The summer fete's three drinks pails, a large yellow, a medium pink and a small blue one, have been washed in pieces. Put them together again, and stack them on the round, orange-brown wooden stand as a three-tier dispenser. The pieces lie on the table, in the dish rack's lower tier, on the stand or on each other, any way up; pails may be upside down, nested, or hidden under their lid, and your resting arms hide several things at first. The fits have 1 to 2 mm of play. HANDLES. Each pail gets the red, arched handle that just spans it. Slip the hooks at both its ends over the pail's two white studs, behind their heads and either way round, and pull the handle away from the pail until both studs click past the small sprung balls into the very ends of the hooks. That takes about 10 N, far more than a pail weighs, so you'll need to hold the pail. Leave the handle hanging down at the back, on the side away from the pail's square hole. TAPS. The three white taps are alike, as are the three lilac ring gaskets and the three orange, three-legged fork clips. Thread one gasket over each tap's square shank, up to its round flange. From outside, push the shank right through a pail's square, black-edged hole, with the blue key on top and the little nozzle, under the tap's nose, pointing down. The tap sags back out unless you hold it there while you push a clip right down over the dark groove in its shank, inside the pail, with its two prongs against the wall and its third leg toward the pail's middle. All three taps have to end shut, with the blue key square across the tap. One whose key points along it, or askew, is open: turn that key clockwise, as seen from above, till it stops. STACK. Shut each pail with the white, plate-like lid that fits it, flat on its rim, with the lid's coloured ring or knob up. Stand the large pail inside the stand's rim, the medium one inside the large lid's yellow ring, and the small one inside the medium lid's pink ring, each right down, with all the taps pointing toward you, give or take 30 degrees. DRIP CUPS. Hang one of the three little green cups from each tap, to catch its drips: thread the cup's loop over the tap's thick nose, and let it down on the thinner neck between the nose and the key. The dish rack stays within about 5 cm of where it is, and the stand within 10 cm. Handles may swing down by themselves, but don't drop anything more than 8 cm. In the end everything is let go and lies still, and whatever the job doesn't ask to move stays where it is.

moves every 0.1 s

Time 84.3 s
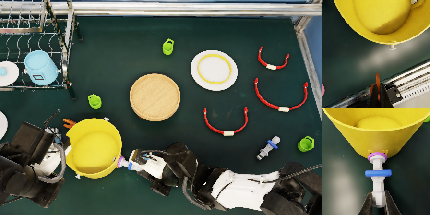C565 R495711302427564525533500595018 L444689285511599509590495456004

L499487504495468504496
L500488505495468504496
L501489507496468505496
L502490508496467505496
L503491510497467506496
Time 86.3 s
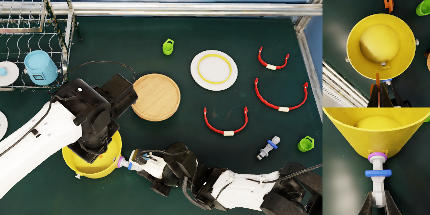C565 R495711302427564525533500595018 L469679308490599506558501582004

L508506509505471508496
L505506507504475507496
L497505502503482507496
L492503500502488507496
L490511498501493507496
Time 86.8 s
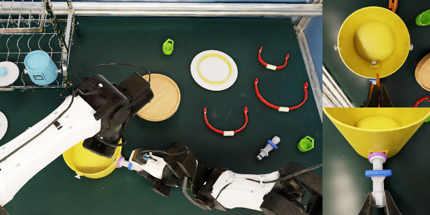C565 R495711302427564525533500595018 L474680311486599508535498594004

L490519498500496506496
L491528498500497506496
L492531499500498506496
L495524501501498505496
L496521501501499505496
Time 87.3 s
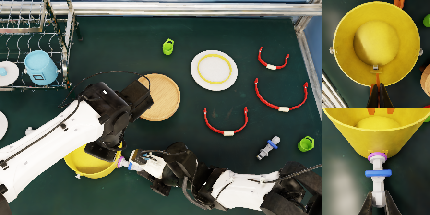C565 R495711302427564525533500595018 L473686310485599506533499594004

L496521500501499505496
L494522499500499505496
L493520499500498506496
L493517499500498506496
L492517499500498505496
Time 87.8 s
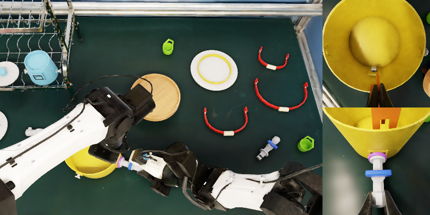C565 R495711302427564525533500595018 L475691311486599507533498594004

L491517498500499506496
L491518497500499506496
L491515498500499506496
L491513498500499506496
L490511498500499506496
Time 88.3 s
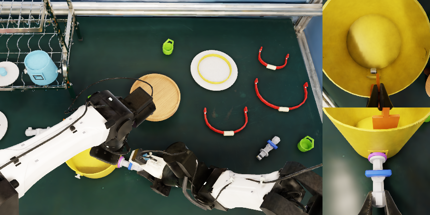C565 R495711302427564525533500595018 L475693311486599508533498594004

L490510497500499506496
L489509497499499506496
L490509497499499506496
L491507497500499505496
L493505498500499504496
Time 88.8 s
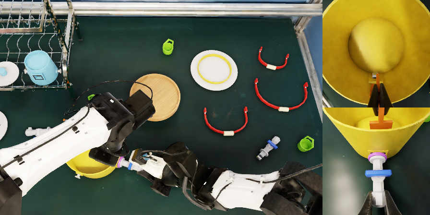C565 R495711302427564525533500595018 L473696310482598507533499594004

L496501499
hold
hold
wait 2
L500503499
L500506498
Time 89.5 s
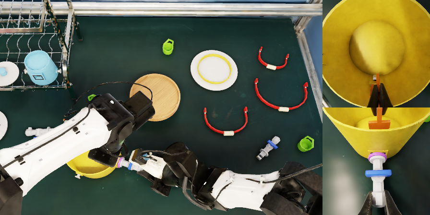C565 R495711302427564525533500595018 L472696310481598508532499595004

L500506498
L500508498
L501508499500499500496
L503508499
L505506499
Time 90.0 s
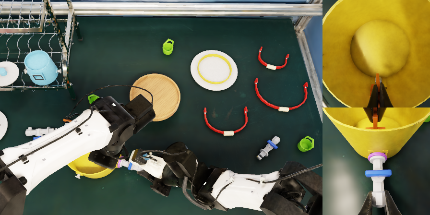C565 R495711302427564525533500595018 L472698309480598506532501595004

L504504500
L503503501
L502502501
L502502501
L501501501
L501501501
hold
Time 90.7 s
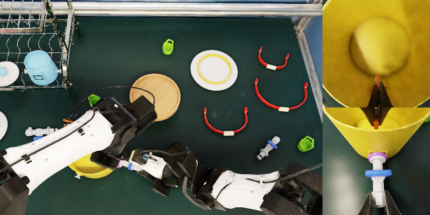C565 R495711302427564525533500595018 L473699309480598507531500595004

hold
hold
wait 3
L500501500500501499496
L500503501
L500504501
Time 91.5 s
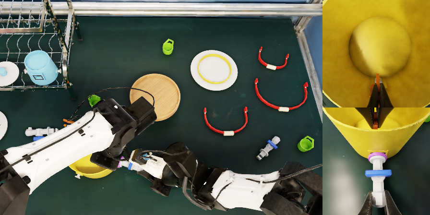C565 R495711302427564525533500595018 L473700309480598507531500595004

L502504501
L502507500
L502508500
L502509501
L501509501
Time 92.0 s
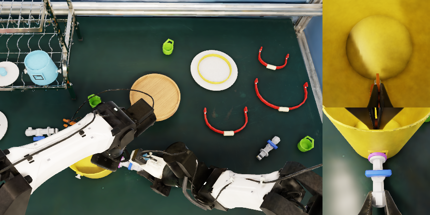C565 R495711302427564525533500594018 L473702309481598508532499595004

L501510500
L501511500
L501509500
L501507500
L500506499
